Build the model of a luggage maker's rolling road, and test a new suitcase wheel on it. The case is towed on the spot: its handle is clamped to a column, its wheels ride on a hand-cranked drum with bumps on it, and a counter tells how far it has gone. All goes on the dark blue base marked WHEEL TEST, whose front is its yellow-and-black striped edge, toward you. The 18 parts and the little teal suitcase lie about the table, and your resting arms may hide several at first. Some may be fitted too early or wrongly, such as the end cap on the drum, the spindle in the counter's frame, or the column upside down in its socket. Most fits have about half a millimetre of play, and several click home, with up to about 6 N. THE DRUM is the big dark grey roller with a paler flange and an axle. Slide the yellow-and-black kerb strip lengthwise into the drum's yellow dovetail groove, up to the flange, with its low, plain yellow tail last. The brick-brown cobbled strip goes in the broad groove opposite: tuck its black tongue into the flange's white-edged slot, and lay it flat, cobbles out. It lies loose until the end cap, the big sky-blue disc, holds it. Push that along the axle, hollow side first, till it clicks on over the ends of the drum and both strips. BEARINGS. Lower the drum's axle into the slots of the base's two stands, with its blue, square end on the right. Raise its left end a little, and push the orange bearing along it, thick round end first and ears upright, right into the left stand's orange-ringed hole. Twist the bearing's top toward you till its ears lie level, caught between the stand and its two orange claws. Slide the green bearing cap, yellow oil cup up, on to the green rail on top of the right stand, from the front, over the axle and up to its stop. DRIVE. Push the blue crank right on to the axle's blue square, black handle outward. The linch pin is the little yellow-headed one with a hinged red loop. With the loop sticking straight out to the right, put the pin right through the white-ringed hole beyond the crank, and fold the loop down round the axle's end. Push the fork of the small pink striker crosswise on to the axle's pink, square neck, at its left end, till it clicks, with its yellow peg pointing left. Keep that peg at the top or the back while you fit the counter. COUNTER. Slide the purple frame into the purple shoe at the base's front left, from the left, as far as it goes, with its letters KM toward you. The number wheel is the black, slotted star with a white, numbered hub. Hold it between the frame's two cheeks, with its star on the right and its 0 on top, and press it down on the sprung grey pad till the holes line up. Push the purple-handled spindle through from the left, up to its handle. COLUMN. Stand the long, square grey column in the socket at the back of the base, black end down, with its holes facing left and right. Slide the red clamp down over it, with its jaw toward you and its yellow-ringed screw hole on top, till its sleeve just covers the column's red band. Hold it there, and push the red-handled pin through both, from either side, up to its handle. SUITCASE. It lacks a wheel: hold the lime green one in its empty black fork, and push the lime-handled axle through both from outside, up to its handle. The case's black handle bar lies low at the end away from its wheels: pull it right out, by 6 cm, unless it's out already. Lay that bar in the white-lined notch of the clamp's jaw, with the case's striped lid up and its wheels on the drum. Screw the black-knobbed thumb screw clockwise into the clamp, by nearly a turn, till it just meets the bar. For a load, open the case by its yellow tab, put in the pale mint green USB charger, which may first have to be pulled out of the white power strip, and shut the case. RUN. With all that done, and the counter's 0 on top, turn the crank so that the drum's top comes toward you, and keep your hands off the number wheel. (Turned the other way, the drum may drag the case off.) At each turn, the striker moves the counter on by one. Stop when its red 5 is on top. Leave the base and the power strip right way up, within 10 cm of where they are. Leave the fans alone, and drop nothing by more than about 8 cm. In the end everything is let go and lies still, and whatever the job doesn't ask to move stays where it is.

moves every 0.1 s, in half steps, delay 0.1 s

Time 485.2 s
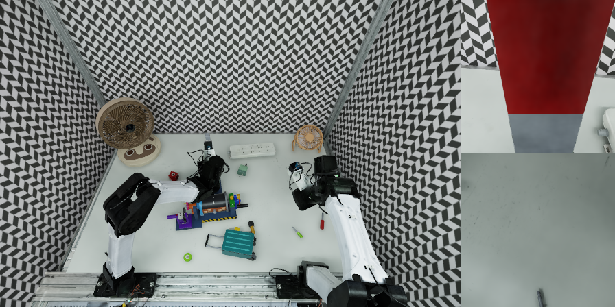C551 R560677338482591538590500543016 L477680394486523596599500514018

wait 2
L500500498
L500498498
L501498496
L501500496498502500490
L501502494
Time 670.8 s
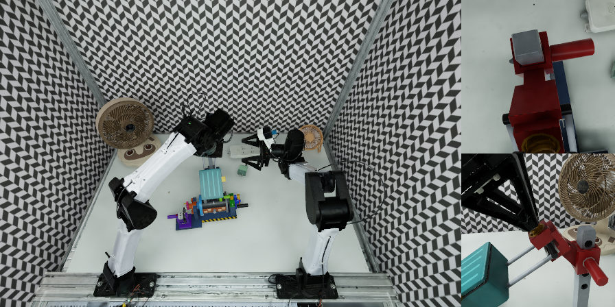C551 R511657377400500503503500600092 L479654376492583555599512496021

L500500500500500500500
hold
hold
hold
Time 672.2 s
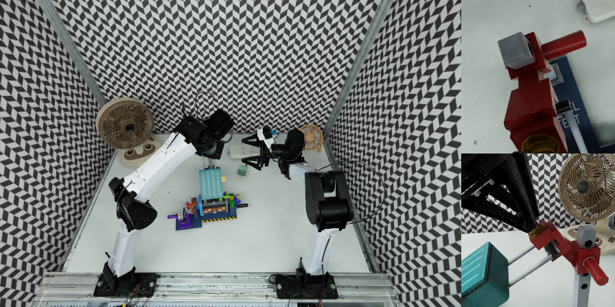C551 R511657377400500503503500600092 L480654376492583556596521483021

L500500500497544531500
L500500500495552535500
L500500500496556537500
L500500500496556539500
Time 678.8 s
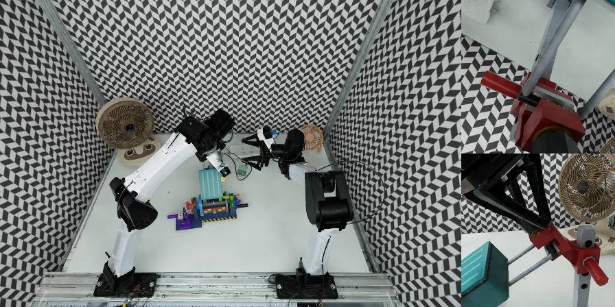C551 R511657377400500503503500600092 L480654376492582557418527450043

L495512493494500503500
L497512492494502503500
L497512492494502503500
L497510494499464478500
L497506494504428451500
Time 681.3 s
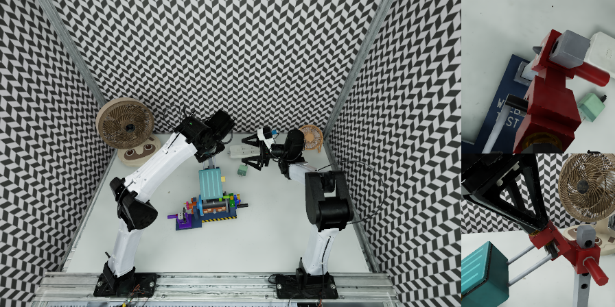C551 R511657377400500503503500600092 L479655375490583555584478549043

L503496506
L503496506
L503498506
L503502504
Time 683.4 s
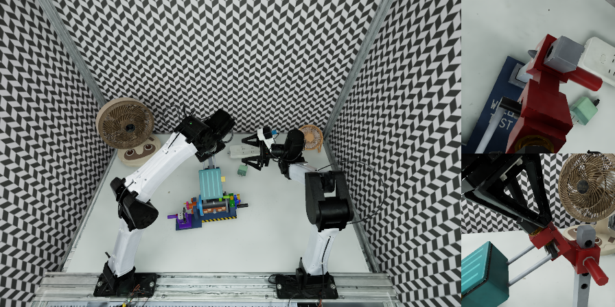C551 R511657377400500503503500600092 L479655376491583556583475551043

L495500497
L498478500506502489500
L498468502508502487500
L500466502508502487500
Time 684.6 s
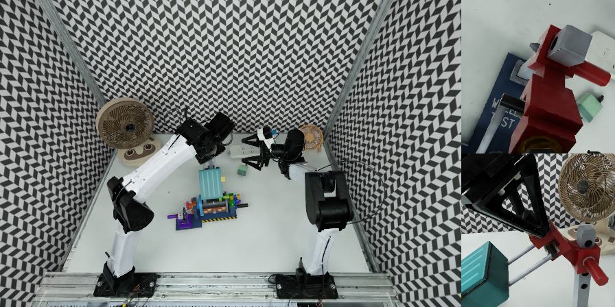C551 R511657377400500503503500600092 L479656375493583556584475549043

L501508504
L503512504
L503512504
L503512504
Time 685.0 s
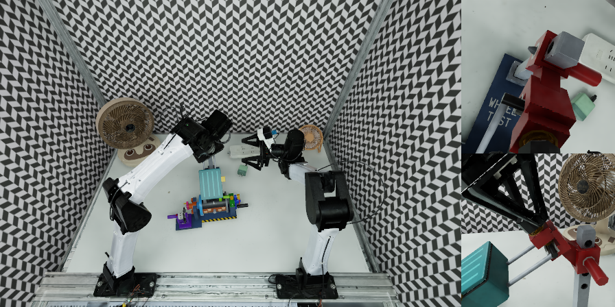C551 R511657377400500503503500600092 L479655375494582556583473549043

L503512504
L503510504
L503510504
L502510502
L500504502
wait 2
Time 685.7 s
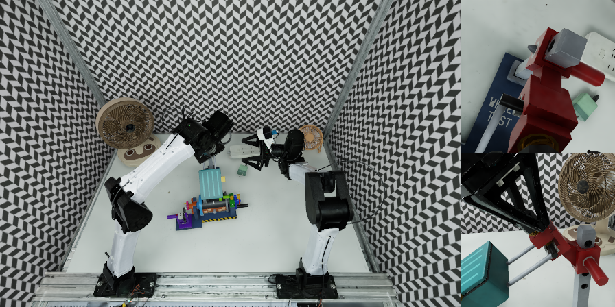C551 R511657377400500503503500600092 L479656376494583556583474549043

hold
L500500498500500500495
L500500500500500500495
L500500500500500500490
L500500500500500500490
L500500500500500500490
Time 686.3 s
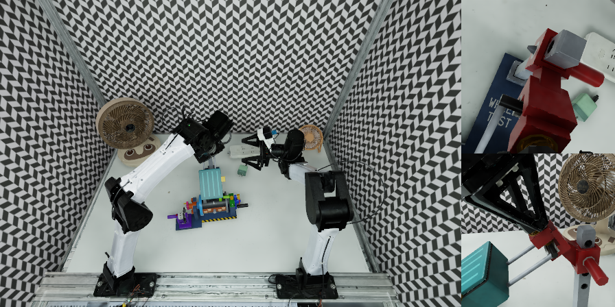C551 R511657377400500503503500600092 L479656376494583556583473549033

L500500500500500500490
L500500498500500500490
L500500500500500500490
L500500500500500500490
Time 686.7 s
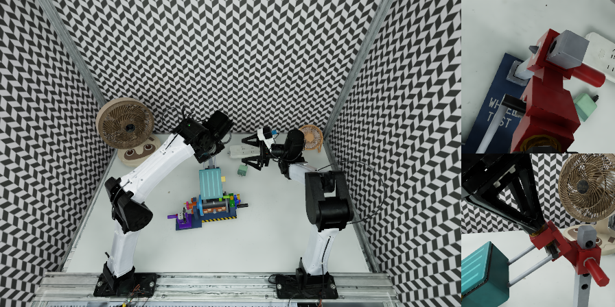C551 R511657377400500503503500600092 L479656376494583556583473549022

L500500500500500500495
L500500500500500500495
L500500500499524518495
L500500500497548535505
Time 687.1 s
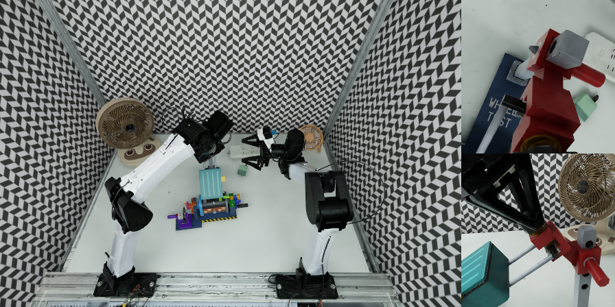C551 R511657377400500503503500600092 L479656376494583556584474548021

L500500500496570549500
L500500500495580557500
L500500500493586562500
L500500498493588562500
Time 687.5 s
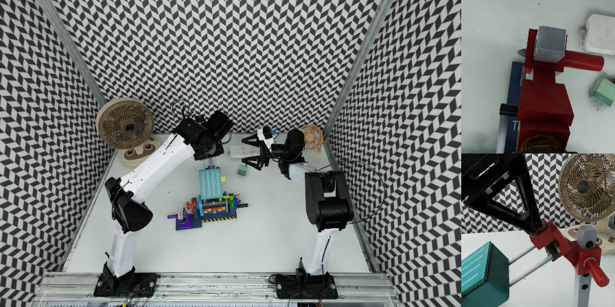C551 R511657377400500503503500600092 L479656376493583556598494521021

L500500500494590564500
L500500500494590564500
L500500500500500500500
L500500500500500500500
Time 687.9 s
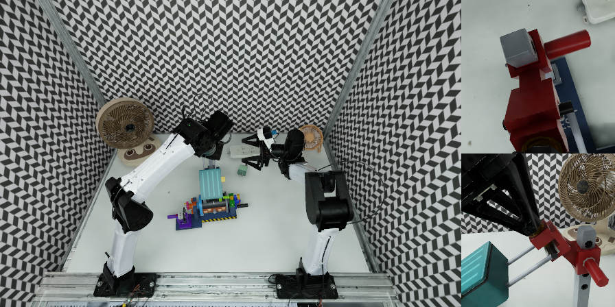C551 R511657377400500503503500600092 L479656376493583556597519483021

L500500500501492496500
hold
hold
L502500500498518512500
L502500500497534523500
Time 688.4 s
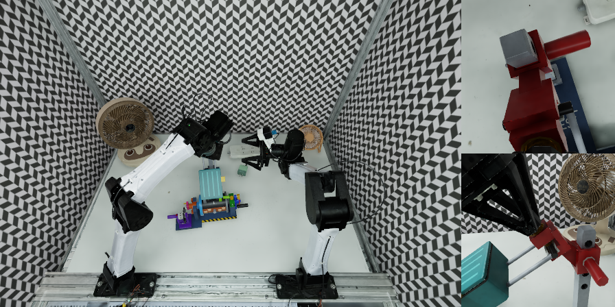C551 R511657377400500503503500600092 L479656376493583556597518485021

L500500500497548533500
L502500500496554537500
L502500500496560541500
L500500500500500500500
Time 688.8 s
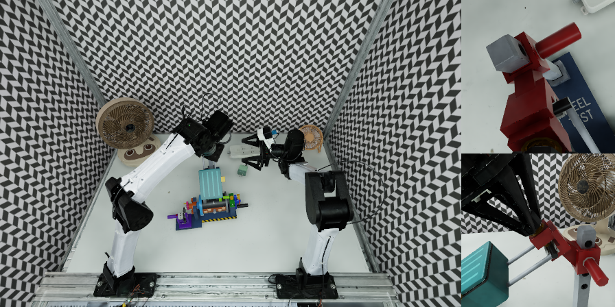C551 R511657377400500503503500600092 L479656376493583556590530467021

L500500500500500500500
hold
hold
hold
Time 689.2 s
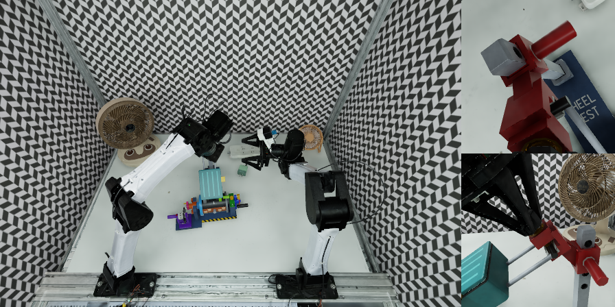C551 R511657377400500503503500600092 L479656376493583556588532464021

L500500500499510506500
L500500500498520512500
L500500500499528518500
L500500500498534525500
L500500500500500500500
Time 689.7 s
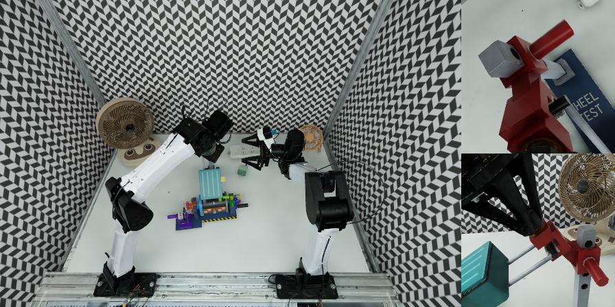C551 R511657377400500503503500600092 L480656376494583556584535458021

L500500500500500500500
hold
hold
hold
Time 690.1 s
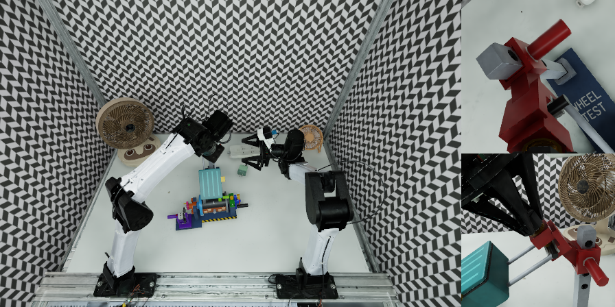C551 R511657377400500503503500600092 L480656376494583556583536457021

R492512487491500497460 L500500500500500500518
R484522474483498497460 L500500500500500500518
R477538457472498492460 L504484487500500500511
R471540442466496491460 L508468474
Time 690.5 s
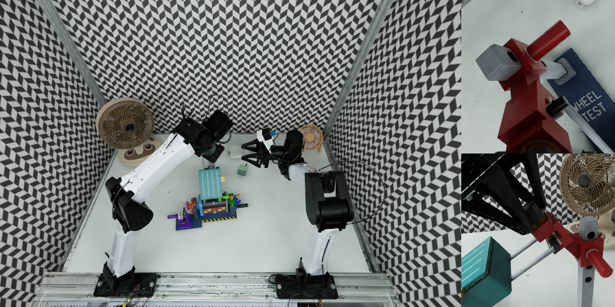C551 R510660376400502503503506600048 L479656376494583556583536457038

R468540438464498489460 L496444472503500495500
R470546438462498488477 L479430471507498493500
R479538455470500490495 L478446473505498495500
R482534460472500490500 L452456479501498496500
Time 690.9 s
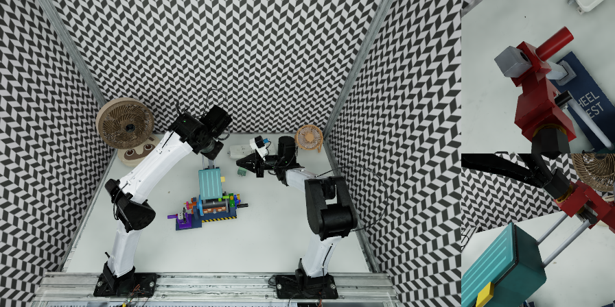C551 R505667368400507501502524597000 L479650375495582557584535458038

R484528460476500492500 L427460483499498492500
R481526454476498492500 L407466486495498493500
R481524454479496493500 L401472489496498488500
R484520460481498493500 L413482489496502488500
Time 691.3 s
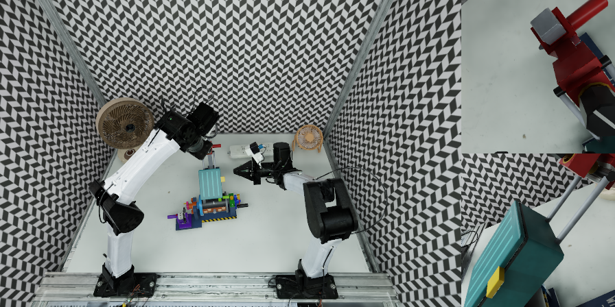C551 R503673362401511500504538592000 L468648373493584553585533459038

R487518466481498495500 L424494481494506489500
R492506473487498496500 L432496478496506486500
R493498481494498499500 L433500474496506484500
R496492486 L435502470496506484500
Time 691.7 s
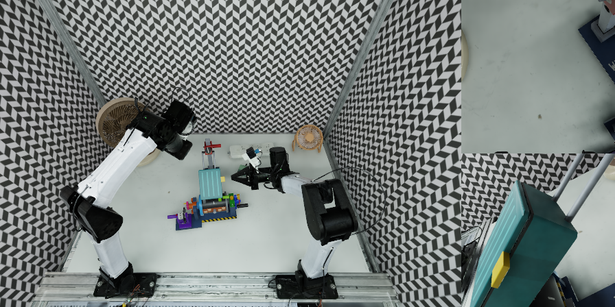C551 R501677359401514498505546589000 L452650371493588547587528460038

R496490486 L438504465498506484500
R496488488 L442508463500508484500
R496488488 L443512458500508484500
R496488490 L449514457500508484500
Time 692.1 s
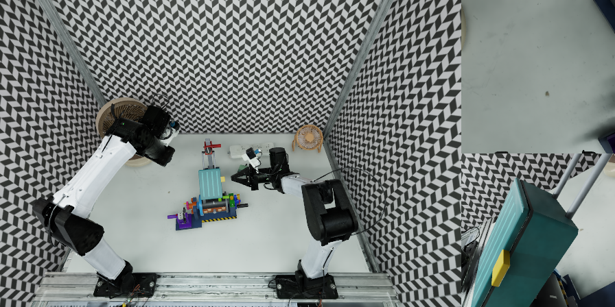C551 R501677358401514498505547588000 L439655365497591542589522460038

R499494492 L452518455501508484500
R499498496 L456522452501508484500
L460526450503508483500
L466528449505508481500
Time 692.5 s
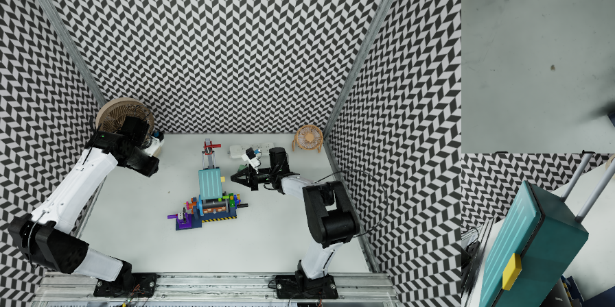C551 R501676357401514498504546588000 L427660357501593538591515461038

L469530446505508481500
L476532447507508481500
L482532452507508483500
L492530459508508485500
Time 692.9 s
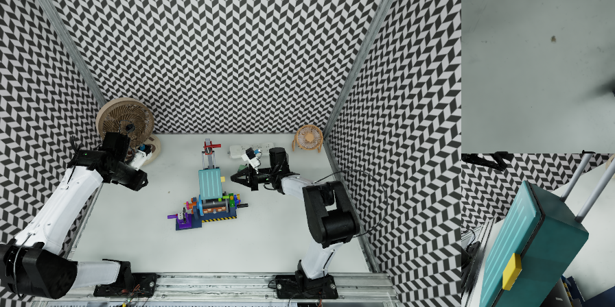C551 R501676357401514497504547588000 L419668347506593536592508462038

L497522468510508486500
L503510483510508488500
L506506485510508488500
L506506487509508491500
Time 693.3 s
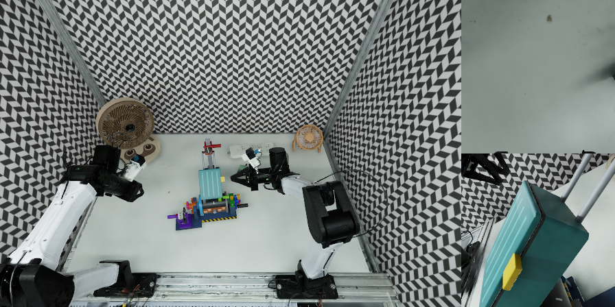C551 R501676357401514497504546588000 L416673342510593536592504462038

L505510483507506491500
L506508485507506491500
L506506487509506491500
L506504489509506493500
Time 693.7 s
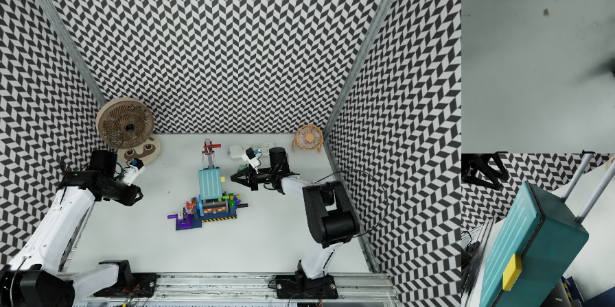C551 R501676357401514498504546589000 L415675339513592536592502462038

L506504489509506493500
L508504489507506493500
L509502491507504493500
L509498495507504495500
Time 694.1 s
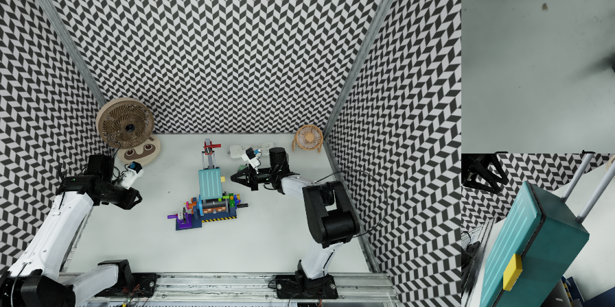C551 R501675357401514497504546589000 L414677337514592536592501462038

L510496498507504495500
L510494500507504495500
L510496500505506495500
L510496498505504495500
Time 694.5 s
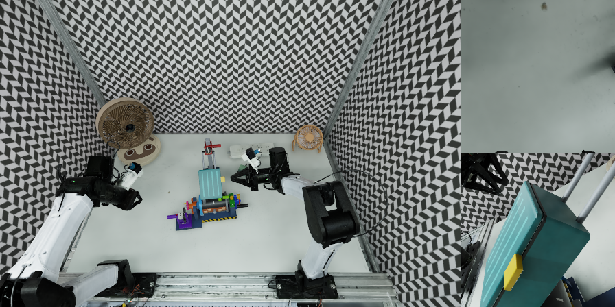C551 R501675357401514497504546589000 L415677337515592537592501461038

L508496499505504495500
L504496499
hold
hold
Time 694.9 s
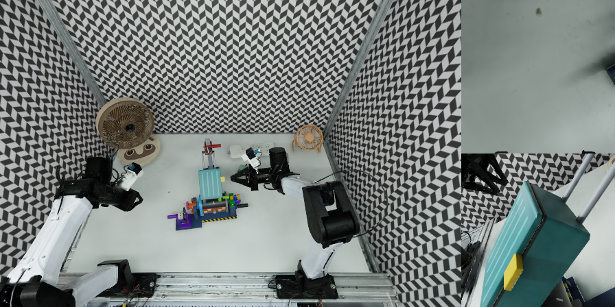C551 R501675357401514497504546589000 L415677337517590539592500460038

hold
hold
hold
R488502500
R480504499
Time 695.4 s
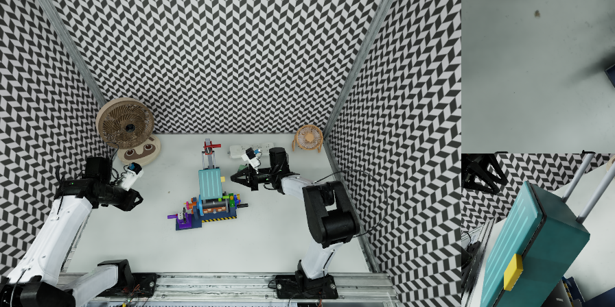C551 R501675357401514497504546589000 L416677337518590539591500459038

R476506500500498502500
R478512503
R481516509
R483522509495506497500
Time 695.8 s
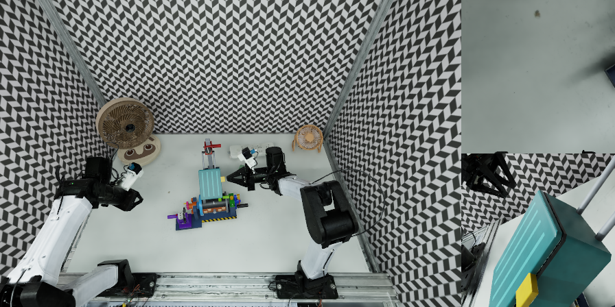C551 R497674356401512494500544590000 L416677337518590539591500459038

R485522510495506497500
R487522510495508497500
R486524512495508497500
R489522510495506497500
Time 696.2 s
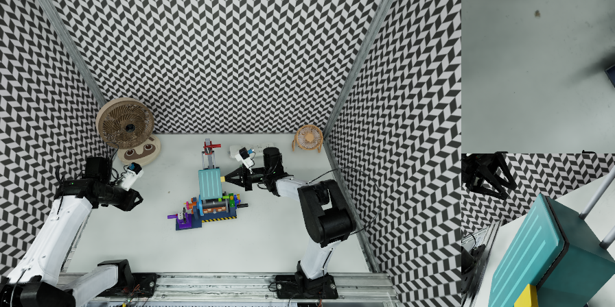C551 R494674356401512494500544590000 L416677337518590539591500459038

R494520511497506496500
R498520510497506496500
R498518510497506496500
R500518510497506496500
R500518510497506496500
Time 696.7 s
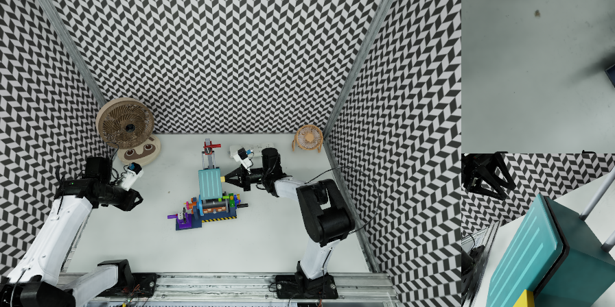C551 R493674356401512494500545589000 L416677337518590539591500459038

R499518508497504496500
R499514506
R501508504
hold
